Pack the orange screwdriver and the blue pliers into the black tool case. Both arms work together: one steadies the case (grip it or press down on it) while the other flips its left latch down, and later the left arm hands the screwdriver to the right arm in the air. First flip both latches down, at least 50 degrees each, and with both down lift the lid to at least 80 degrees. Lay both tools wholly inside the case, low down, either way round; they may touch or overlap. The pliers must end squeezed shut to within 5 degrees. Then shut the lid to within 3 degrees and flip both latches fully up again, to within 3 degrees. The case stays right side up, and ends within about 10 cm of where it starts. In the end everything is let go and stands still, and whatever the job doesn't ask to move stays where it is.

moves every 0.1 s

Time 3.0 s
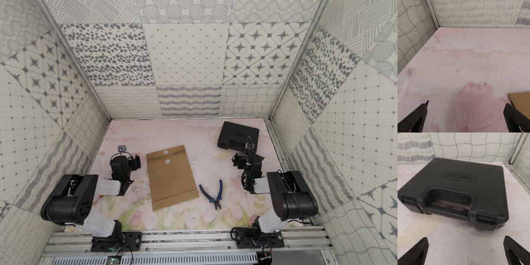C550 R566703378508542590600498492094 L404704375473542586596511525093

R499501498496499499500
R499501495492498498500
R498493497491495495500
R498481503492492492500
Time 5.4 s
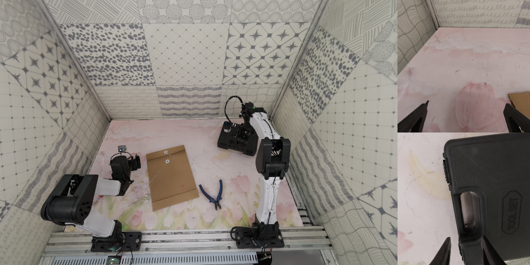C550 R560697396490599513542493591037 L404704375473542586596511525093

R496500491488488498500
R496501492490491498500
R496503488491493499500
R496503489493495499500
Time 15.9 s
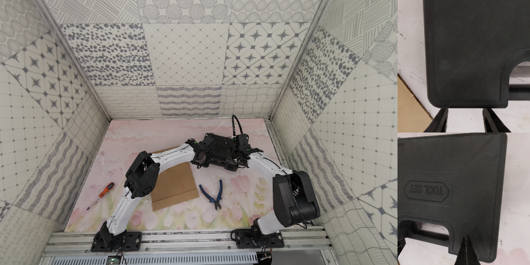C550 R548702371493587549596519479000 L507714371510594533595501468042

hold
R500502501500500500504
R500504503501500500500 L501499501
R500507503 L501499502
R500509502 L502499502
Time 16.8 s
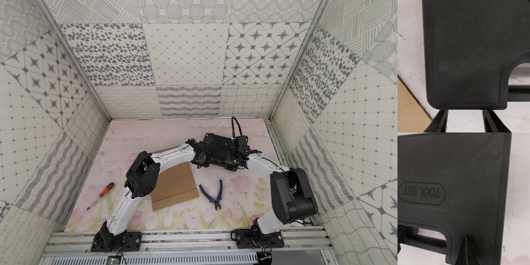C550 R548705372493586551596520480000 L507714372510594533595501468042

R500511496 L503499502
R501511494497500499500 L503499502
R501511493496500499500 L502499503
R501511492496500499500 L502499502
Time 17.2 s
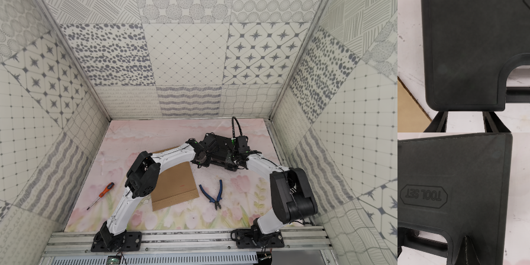C550 R547705373492585552596521480000 L508714372511594533595500468042

R501511492496500499500
R501511492496500499500
R501511492496500499500
R502510491496500499500
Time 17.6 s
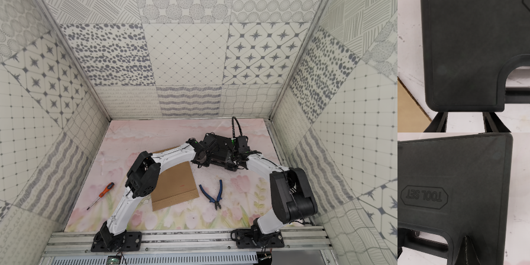C550 R547705373492585553596521480000 L508714372511594533595501468042

R502510491495500499500
R502510491495500499500
R502510491495500499500
R502510491495500499500
R502510491495500499500
R501510491495500499500
R501510491495500499500
R502510491495500499500 L500500500500500500494
R502510491495500499500 L500500501500501500494
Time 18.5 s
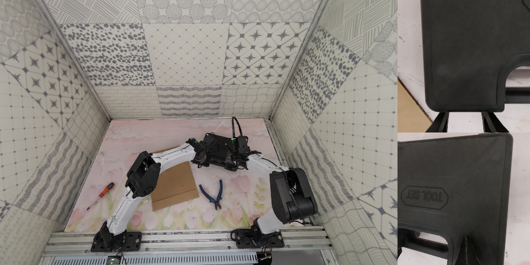C550 R547705373492584553596521480000 L508714372511594533595501468040

R502510491495500499500 L500500501500501500488
R502510491495500499500 L501500501500501500488
R502510491495500499500 L501500501500501500488
R502510491495500499500 L501500501500501500494
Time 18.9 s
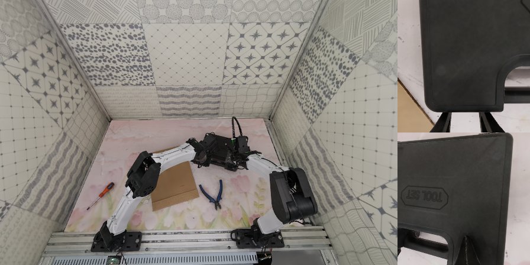C550 R547705373492584553596521480000 L508714372511594533595501468034

R502510491495500499500 L501500501500500500494
R502510491495500499500 L501500501500499500494
R502510491495500499500 L505493504507499497504
R501510491495500499500 L509487508514499495500
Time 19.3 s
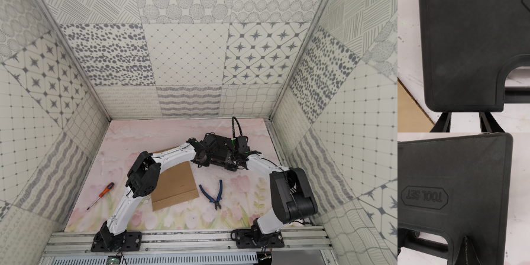C550 R547705373492584553596521480000 L508714372511594533595501468034

R501510491495500499500 L507487508519499493500
R502510491495500499500 L506486507523499492500
R502510491495500499500 L506485506526499491500
R502510491495500499500 L505485505527499490500
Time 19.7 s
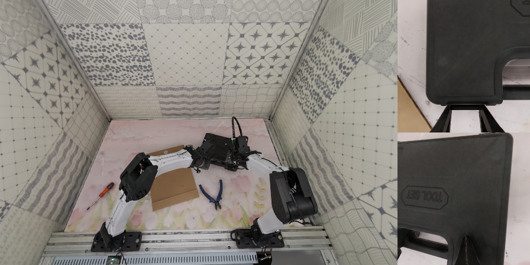C550 R547705373492584553596521480000 L507714371515587547595501468034

R502510491495500499500 L504484504528499490500
R502510491495500499500 L503484503528499490500
R502510491495500499500 L502484502526499491500
R501510491495500499500 L501484501525499491500
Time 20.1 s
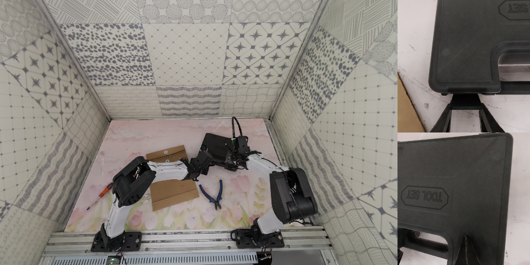C550 R547705373492584553596521480000 L507715370521573565595501468034

R502510491495500499500 L498496497521499494500
R502510491495500499500 L494506493518500497500
R502510491495500499500 L493508493513500500500
R501510491495500499500 L492510492508500502500
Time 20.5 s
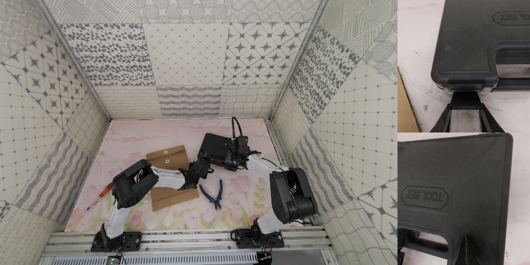C550 R547705373492584553596521480000 L507715370524561576595502468034

R502510491495500499500 L496504497504500500500
R502510491495500499500 L499500502502499498500
R502510491495500499500 L499500502501499499517
R502510491495500499500 L499500501501500499517
